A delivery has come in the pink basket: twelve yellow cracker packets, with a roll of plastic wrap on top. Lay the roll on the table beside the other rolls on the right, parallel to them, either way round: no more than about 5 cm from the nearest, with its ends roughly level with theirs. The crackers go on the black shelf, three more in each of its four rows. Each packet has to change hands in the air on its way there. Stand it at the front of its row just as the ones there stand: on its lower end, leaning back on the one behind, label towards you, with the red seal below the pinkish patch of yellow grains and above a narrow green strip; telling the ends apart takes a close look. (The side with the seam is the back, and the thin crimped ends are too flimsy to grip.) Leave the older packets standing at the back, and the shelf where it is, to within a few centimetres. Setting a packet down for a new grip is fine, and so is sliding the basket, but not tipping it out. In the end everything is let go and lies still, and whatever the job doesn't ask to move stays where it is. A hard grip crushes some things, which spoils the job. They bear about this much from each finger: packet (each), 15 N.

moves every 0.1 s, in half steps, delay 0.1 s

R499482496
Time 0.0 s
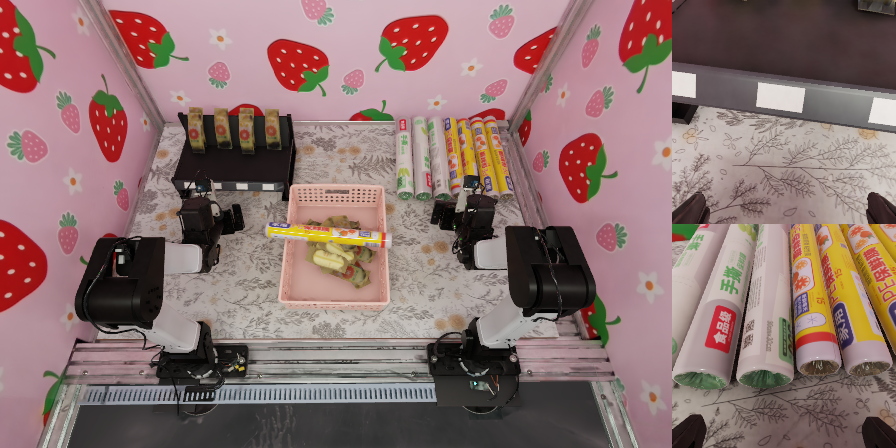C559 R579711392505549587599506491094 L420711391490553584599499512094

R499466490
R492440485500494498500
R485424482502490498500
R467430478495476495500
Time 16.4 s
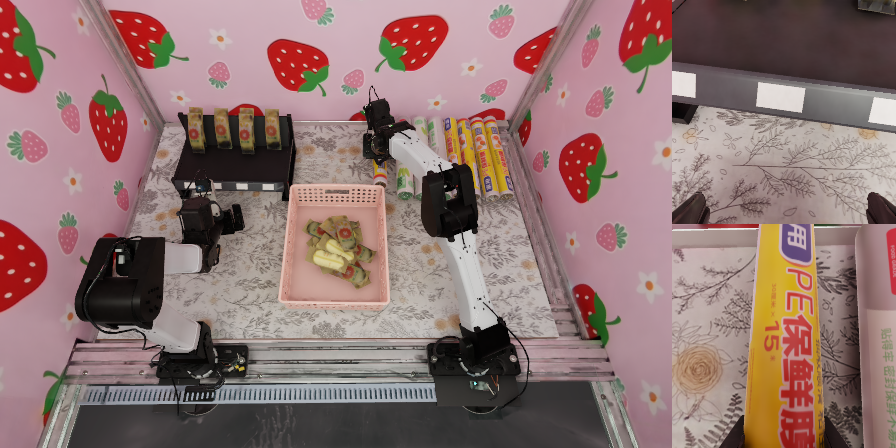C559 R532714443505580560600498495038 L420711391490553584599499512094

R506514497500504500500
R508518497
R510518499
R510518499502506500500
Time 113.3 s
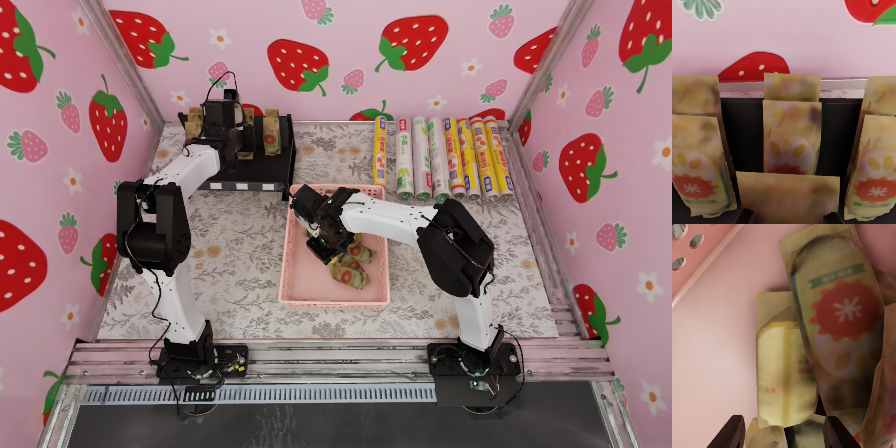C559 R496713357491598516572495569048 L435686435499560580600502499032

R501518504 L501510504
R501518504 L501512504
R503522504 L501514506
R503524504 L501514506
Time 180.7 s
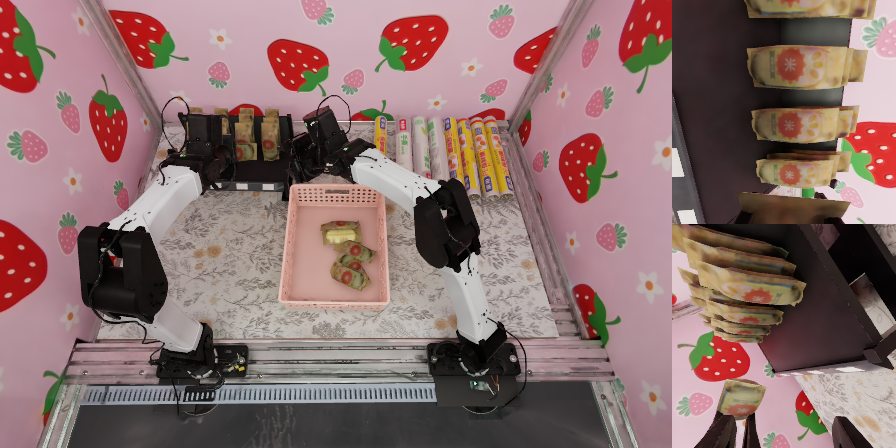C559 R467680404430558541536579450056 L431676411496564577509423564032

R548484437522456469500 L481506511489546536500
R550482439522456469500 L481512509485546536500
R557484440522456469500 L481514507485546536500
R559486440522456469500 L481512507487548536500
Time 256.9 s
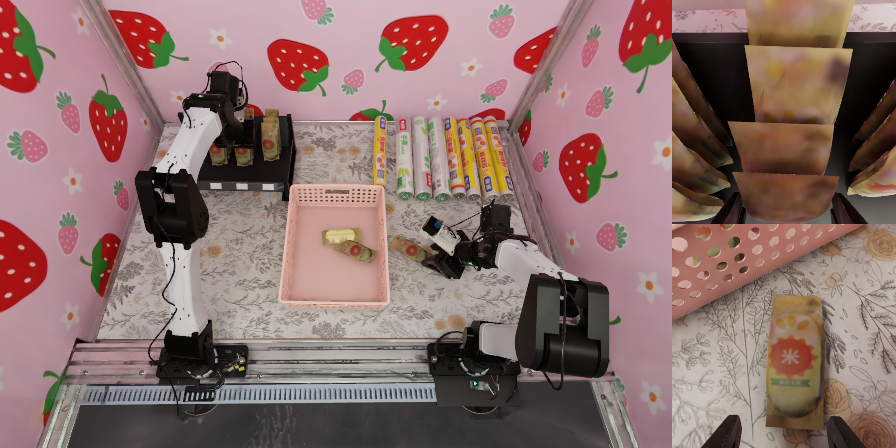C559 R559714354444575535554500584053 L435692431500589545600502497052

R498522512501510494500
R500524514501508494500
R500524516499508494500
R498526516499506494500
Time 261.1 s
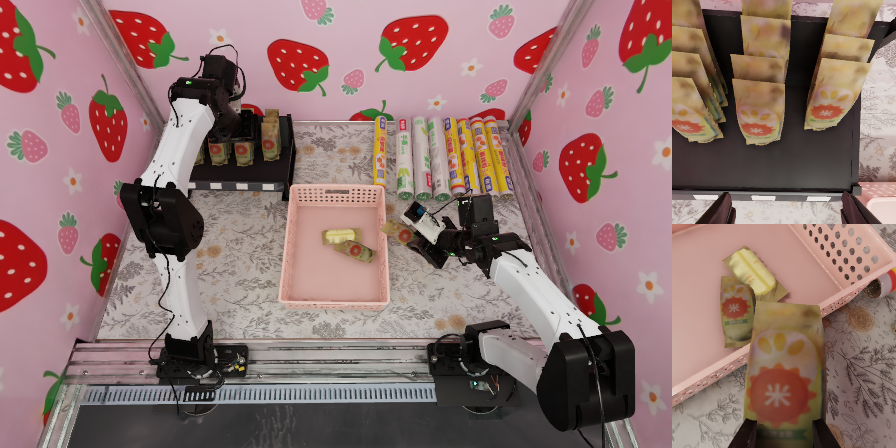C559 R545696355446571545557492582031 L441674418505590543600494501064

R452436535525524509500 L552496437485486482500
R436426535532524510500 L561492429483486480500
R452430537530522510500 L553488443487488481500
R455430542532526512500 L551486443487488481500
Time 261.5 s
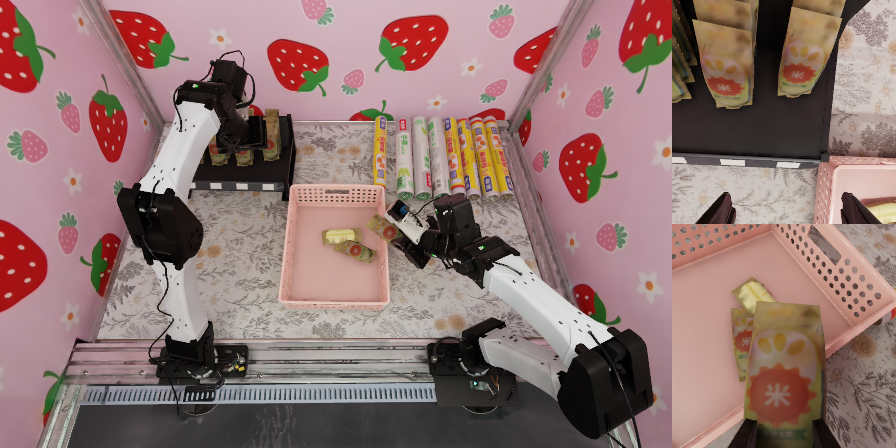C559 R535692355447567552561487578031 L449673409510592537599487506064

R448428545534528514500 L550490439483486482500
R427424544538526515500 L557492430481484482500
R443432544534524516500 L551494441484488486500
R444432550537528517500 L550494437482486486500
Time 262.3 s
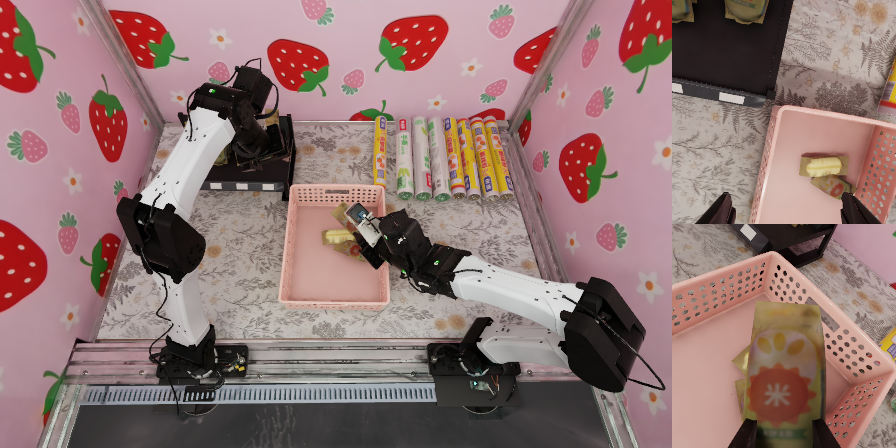C559 R514689359452552571569473567031 L465669393520594527595475519064

R432430547542528529500 L544494436478484489500
R421438545544526526500 L548492433478484489500
R440440536536522526500 L541490442483486490500
R452432537536522527500 L532488449485488492500
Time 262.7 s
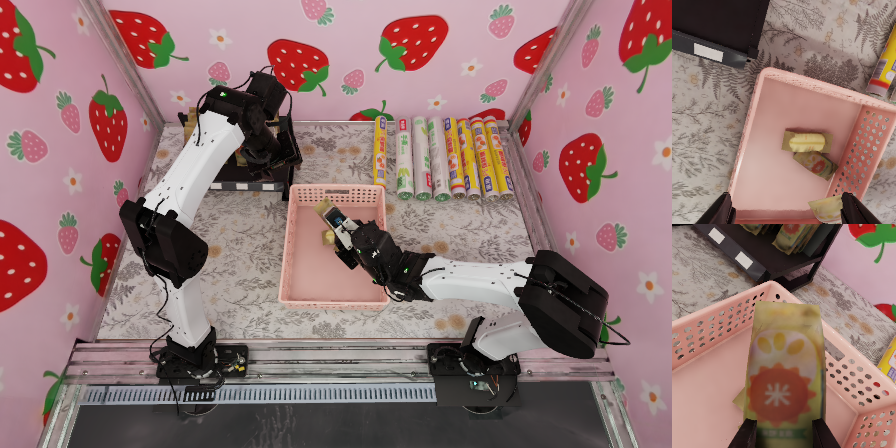C559 R503690362456541580574466558031 L472668385523595521592472527064

R458428536534520528500 L525490458487488494500
R456440530529518524500 L523492461487488496500
R461450525527514519500 L523490463489492495500
R469450522522514517500 L520488467490492497500
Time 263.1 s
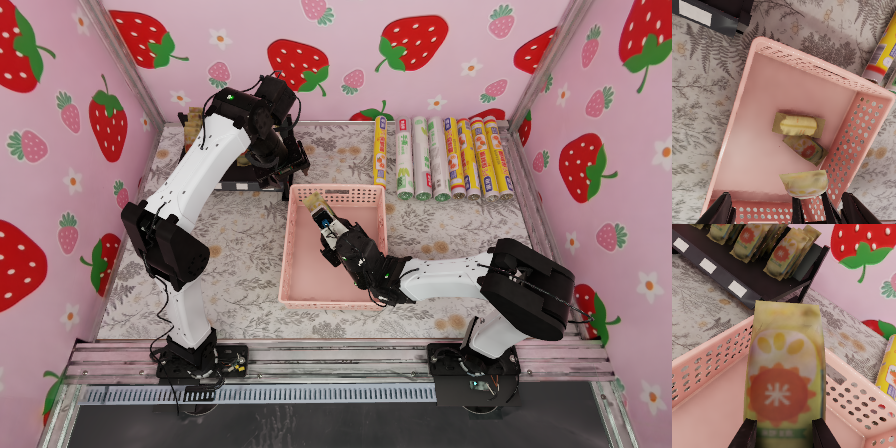C559 R496689364459530586580466549031 L476668380524596517590471533064

R478450519520512515500 L513488474494494497500
R482452517518510514500 L511488478494494497500
R482458517516508514500 L511490478494496499500
R480464515516508512500 L513490476494496499500
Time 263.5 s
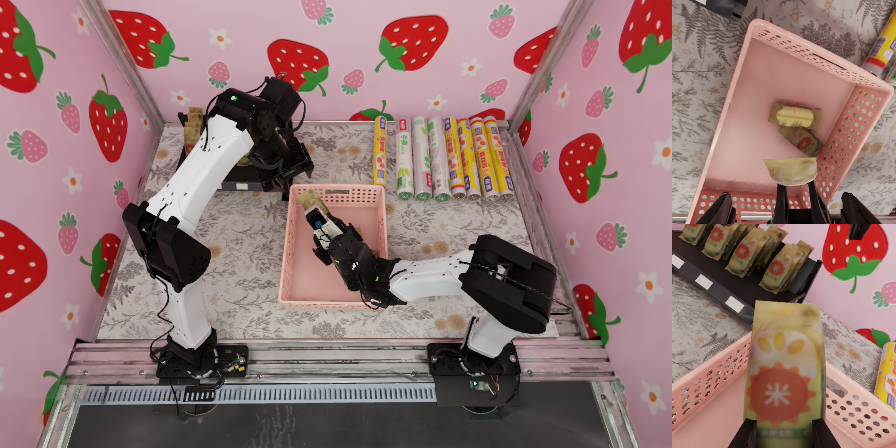C559 R493688366461524589582465545031 L478667378525596515589471536064

R478466513516508512500 L515490476494496499500
R478466513515508510500 L513492478494496497500
R483464512513508510500 L510492483
R490462513511506511500 L506492487
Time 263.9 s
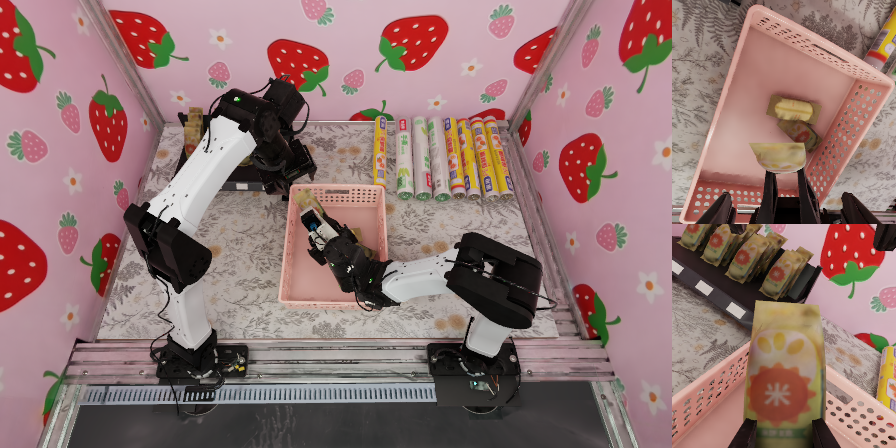C559 R490688366462521590583465543031 L479667376525596513588472538064

R493462511510506511500 L504492487
R495466511509506509500 L505492489
R495468509507506509500 L505492489
R493468509507504507500 L505492491
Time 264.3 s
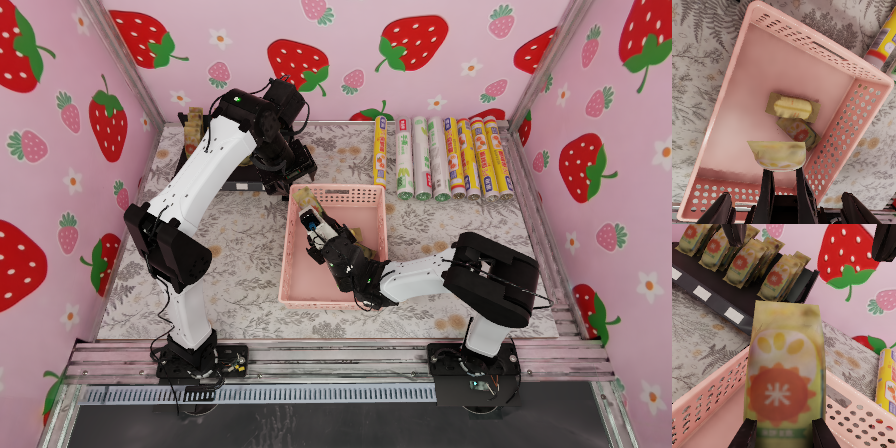C559 R490687367463519591584465541031 L480667375526596512588471539064

R495474507507504507500 L503496494
R497484504504502503500 L499498496
R500496502
hold
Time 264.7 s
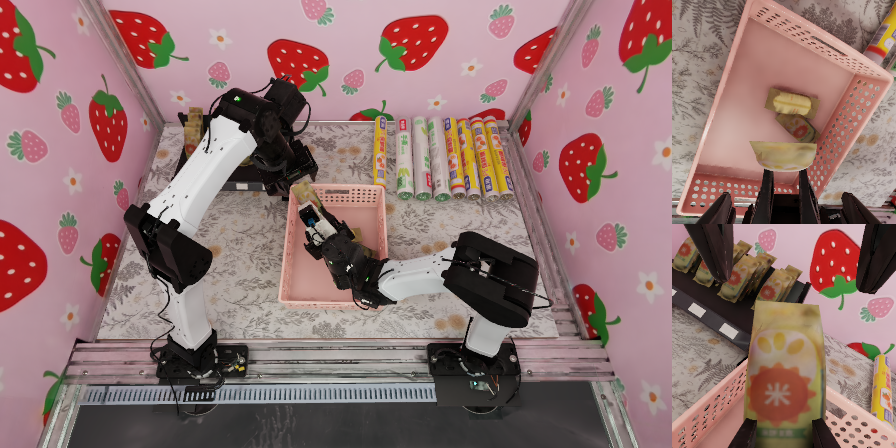C559 R489684368464515592586467539031 L480666374526596512588471539064

hold
hold
L504516503502500500500
L509532507504500497500
L509534507
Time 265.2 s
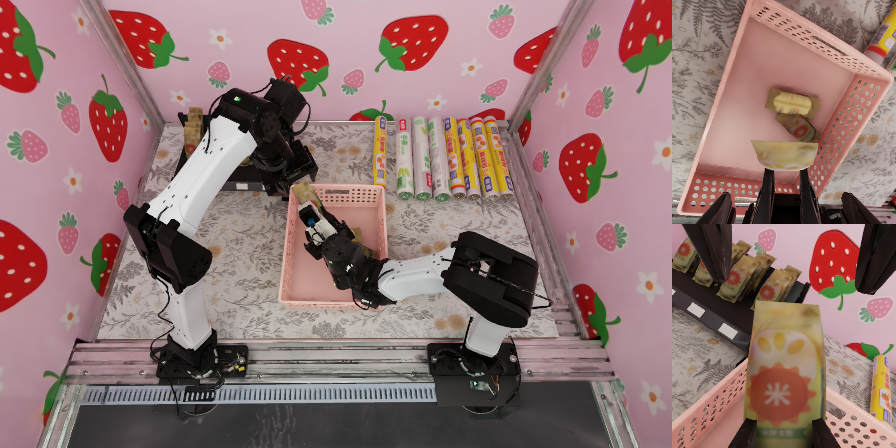C559 R489684368464514592586466539031 L480667374526596512587471539064

L512538513
L515534518
L514534514
L514530512
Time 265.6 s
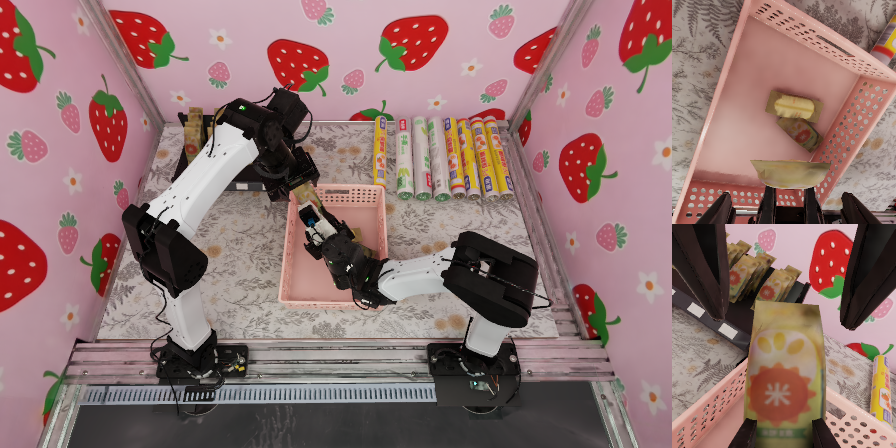C559 R489684368464514592586466539031 L481671374526596512587471539064

L510520511
L507520509504500499495
L507522507502500500495
L507528505502500500495
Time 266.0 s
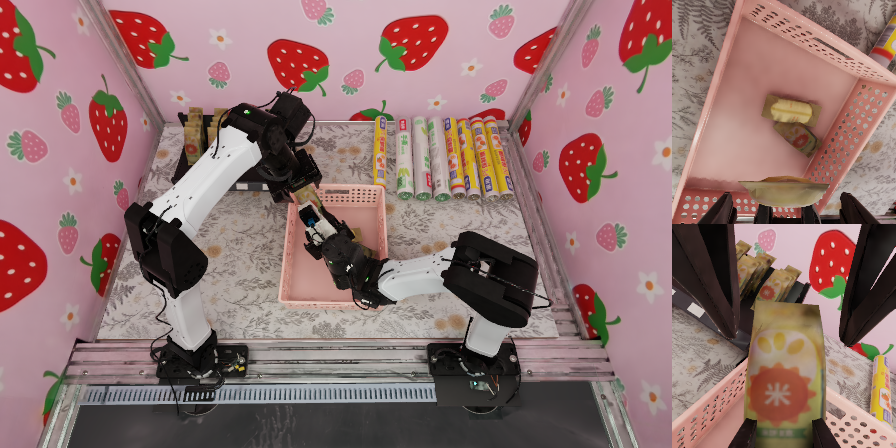C559 R489684368464514592586466539031 L482674375527595513587470539061

L507528507502500500495
L505522507502500500495
L505514507502500500495
L503510506502500500495
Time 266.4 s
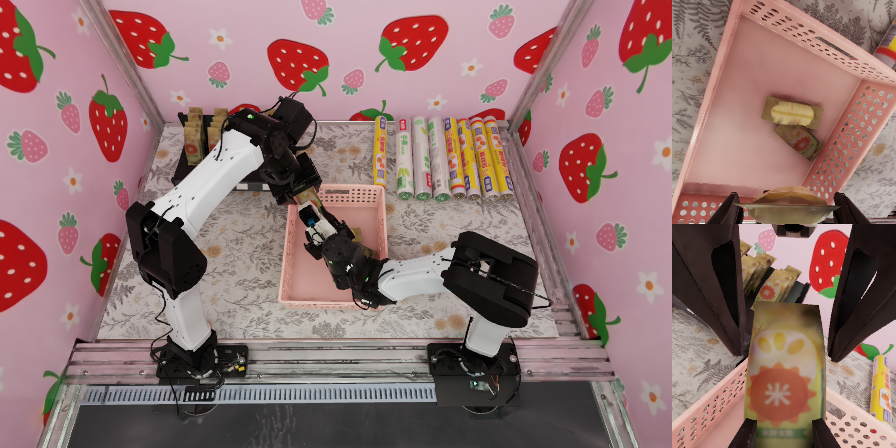C559 R489684368464514592586466539031 L483676375527595513587470539054

L503510504500500500495
L502512502500500502495
L500512502500500502495
L500512502500500502495
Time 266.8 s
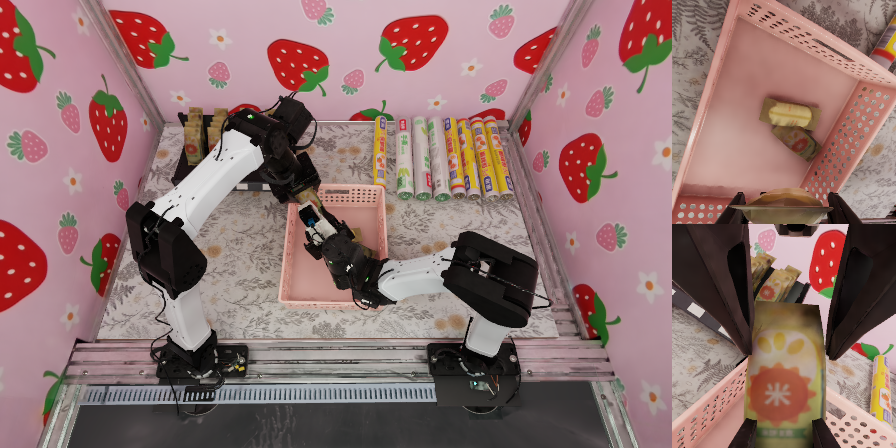C559 R489684368464514592586466539031 L483677376528595513587469538046

L500508502500500500495
L500504502500500500495
L500502502500500500495
L500500500500500500495
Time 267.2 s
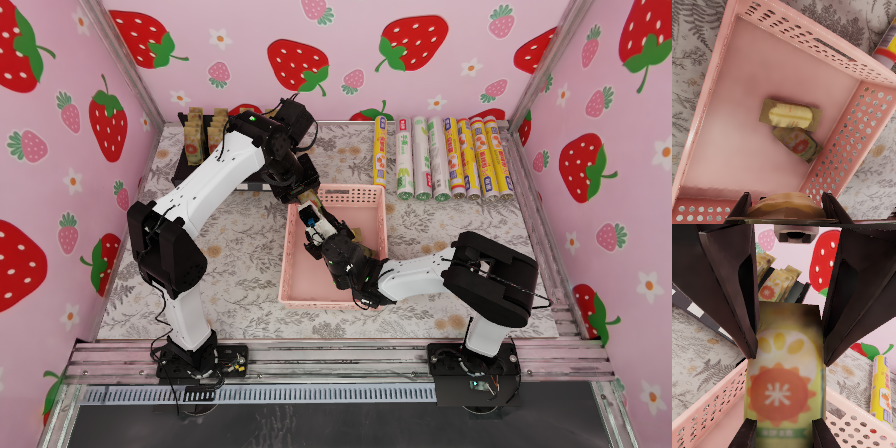C559 R489684368464514592586466539031 L483677376528595513587469538040

L500500500500500500495
L500500500500500500495
L500500500500500500495
hold
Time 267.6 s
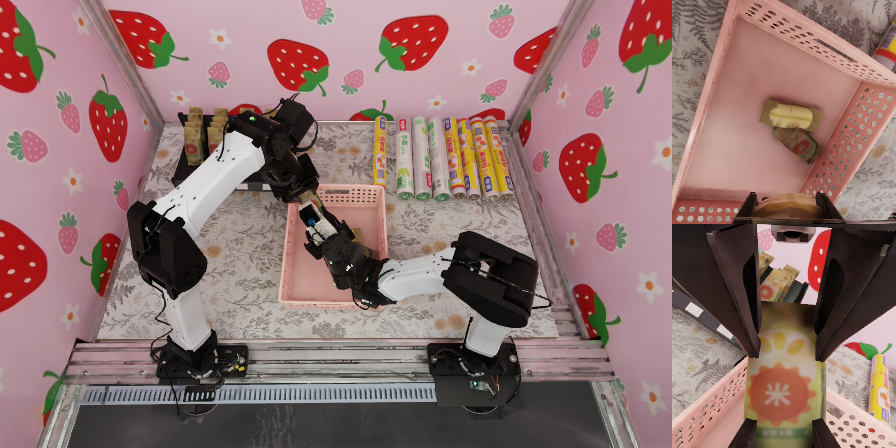C559 R490684368465514592586466538031 L483678376527595513587470538033

hold
hold
R498500498500498500529
R498500498500498500529
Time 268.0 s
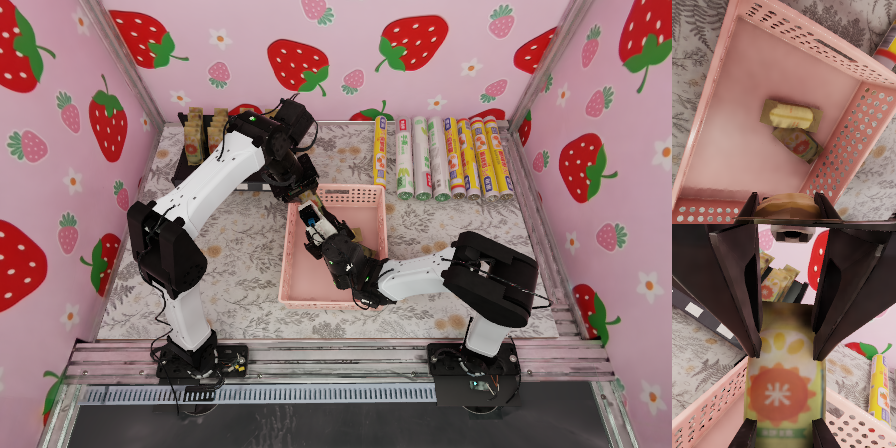C559 R489684368464515592586466538044 L483678376527595514587470538032

R500500498500500500516
hold
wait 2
R510504483 L493498509
R520510467 L488496518
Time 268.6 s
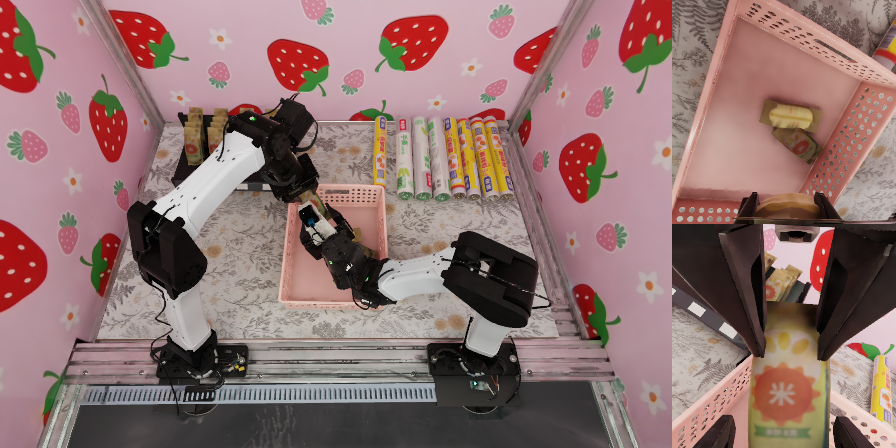C559 R489684368464515592586466539060 L483678376527595514587470538032

R530518456493492493500 L480494533503502504500
R545518456489490489500 L476492544505504505500
R539506477482482488500 L467500555506510511500
R527512492476476483500 L461510558506514517500
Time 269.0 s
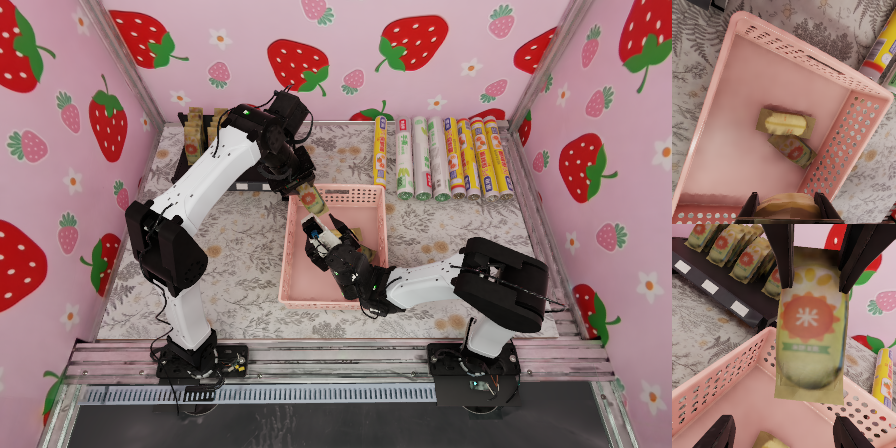C559 R493686361460520589581463545060 L481674381528594518587467537032

R519528504470468474495 L456516560509518523500
R517540506466466468495 L452516563512520527500
R508534503466462468495 L450516563514522528500
R504526497466458470500 L448514567516524530500
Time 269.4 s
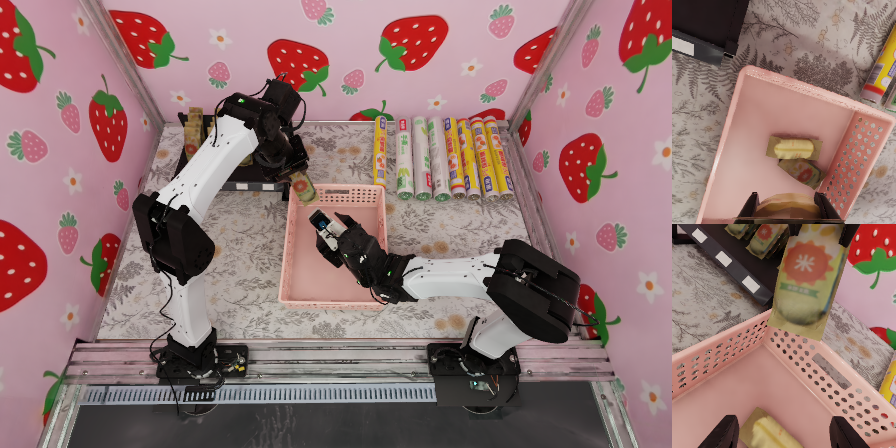C559 R496689364454536581571461558055 L476674389523595522591471530032

R505526495468458470500 L446516568516524530500
R507528493467458468500 L447514570516524530500
R507528491467456468500 L447514572516522530500
R509530491466456468500 L448514576518522530500
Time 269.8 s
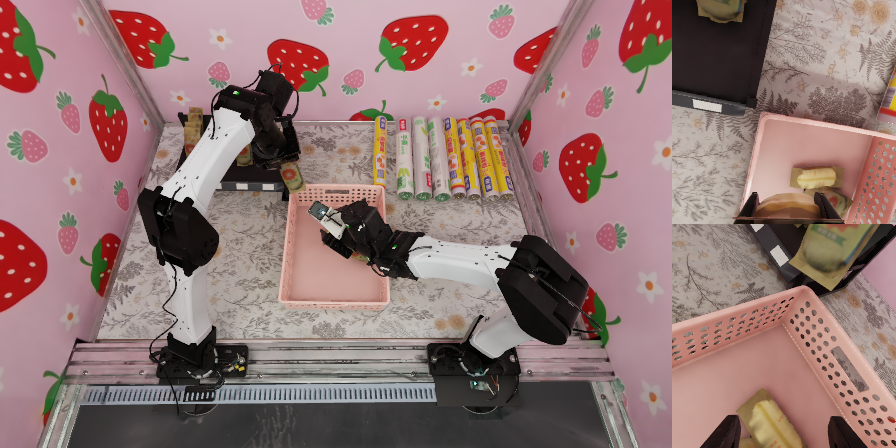C559 R498691367447556564552463577054 L469674400514595529596480518032

R511540490463456467500 L448514578518524530500
R514548486461456465500 L448512580520524530500
R516548484461456463500 L450514581520522530500
R518544483461456465500 L452516581520522528500
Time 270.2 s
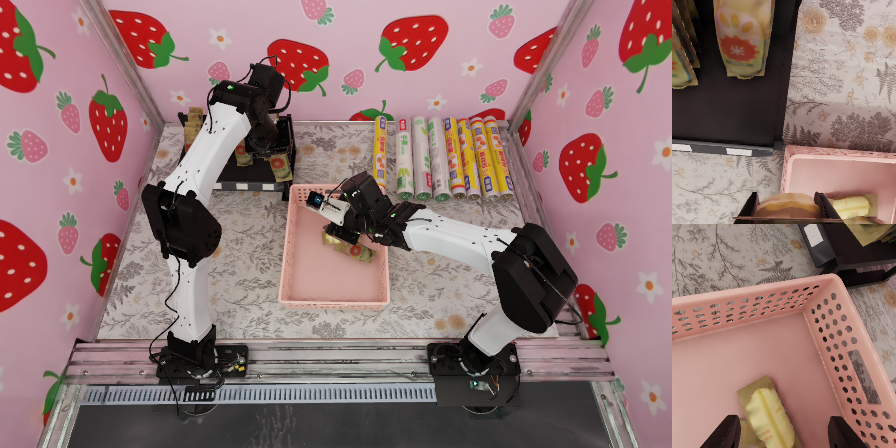C559 R498693370447570547535468588054 L462675408508593535599489508032

R520542481461456465500 L458522578517518524500
R523542479461458465500 L460528576515516520500
R527542476461458465500 L467532567512512515500
R529540476459460467500 L471534558510508511500
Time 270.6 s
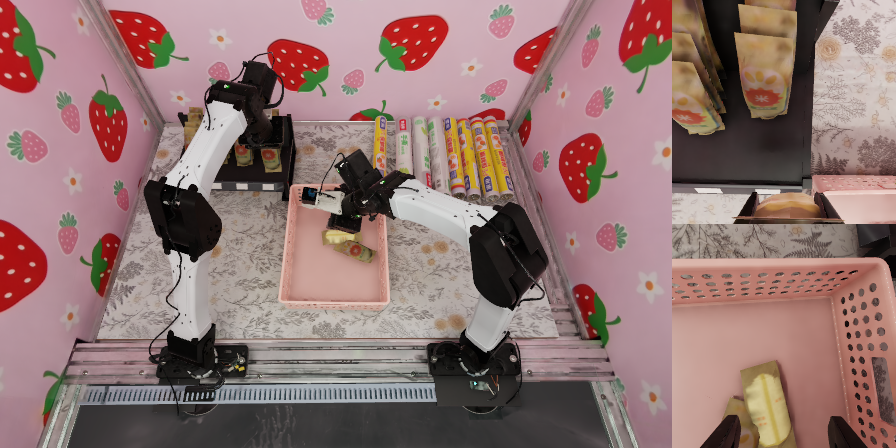C559 R499696373453584526514477596054 L457677417502591541600497500032

R529544474464466473500 L480530547507506509500
R528546470469472476500 L485530538505504507500
R527544464473478481500 L488532530501504506500
R520532469478484487500 L487532526499502506500
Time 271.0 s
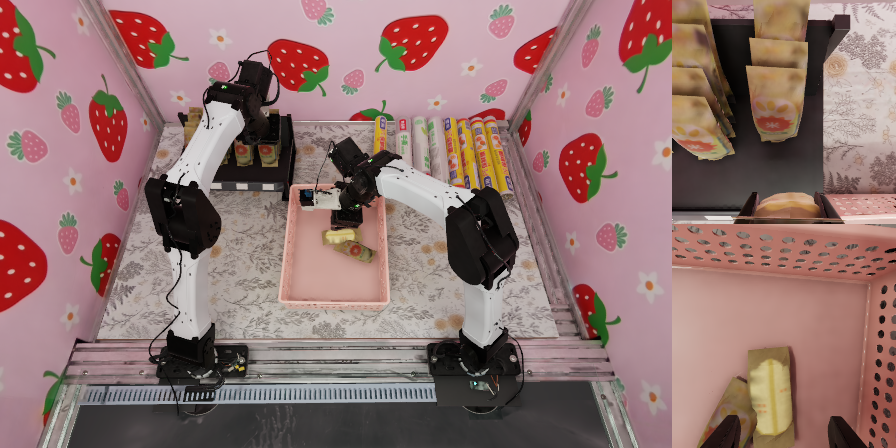C559 R500701374462592509497489599054 L455678422502589545600499497032

R517524478483490492500 L489530520499502506500
R514520482487492496500 L490526519
R512522484488494498500 L490520517
R510524487488496498500 L490522515
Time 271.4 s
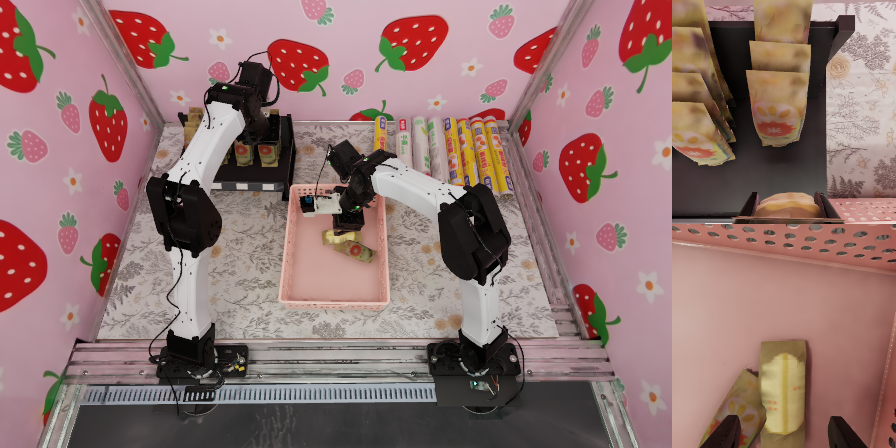C559 R502704373465594504491493599054 L454680423502589545600500497032

R510526487488498498500 L492520513
R510522487490498497500 L493514509
R508514487490498499500 L497506504
R508512487490498499500
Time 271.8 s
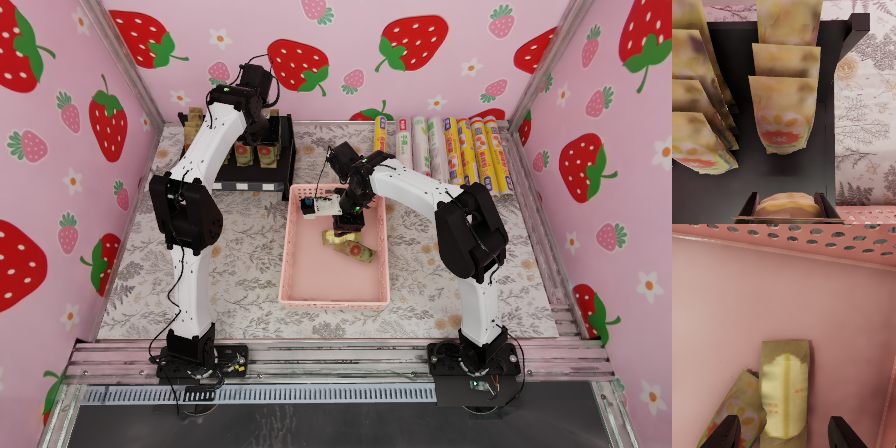C559 R502706373466594502490494599054 L453683424500590544600502496032

R508512487490498499500
R508512487490500499500
R508510487492500499500
R506508487494500499500
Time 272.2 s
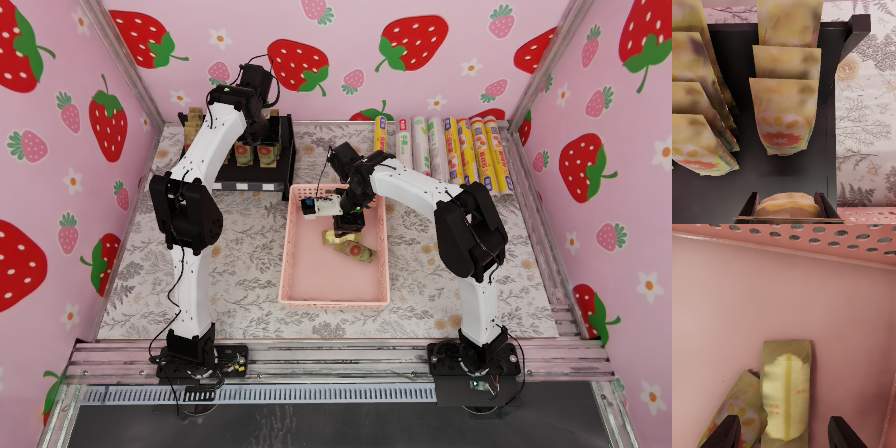C559 R502707373466594501490496599054 L453683424500589545600502496032

R507508489494500499500
R507508491
R505504493
R504504497
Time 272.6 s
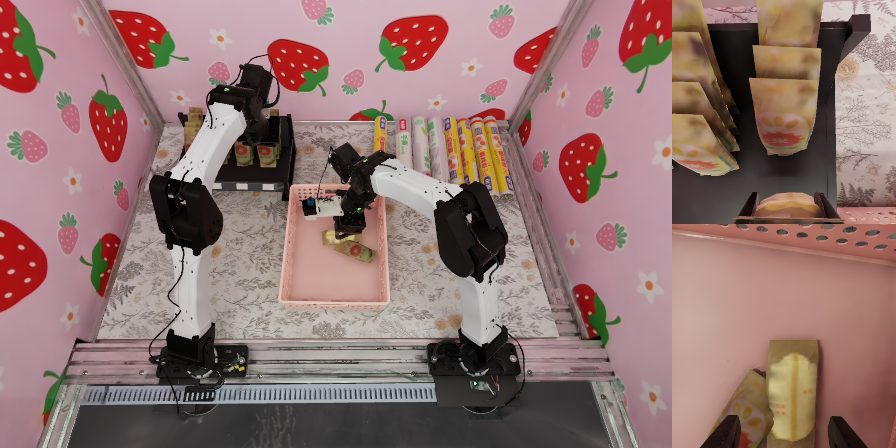C559 R503707372465594498490498599054 L453683424500589545600502496032

hold
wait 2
R496506503502500500495 L500500502
R495510505500498498495 L501502506
R495516505 L501502510
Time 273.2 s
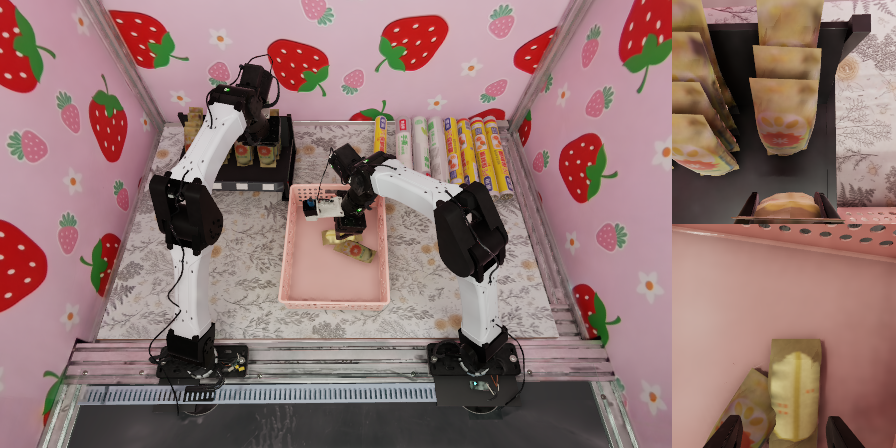C559 R503708371466594498490499599050 L453683425500589545600502496032

R493518507 L502504512
R489510511 L501506510
R488504514 L499508506
R486504514504498503500 L499508506
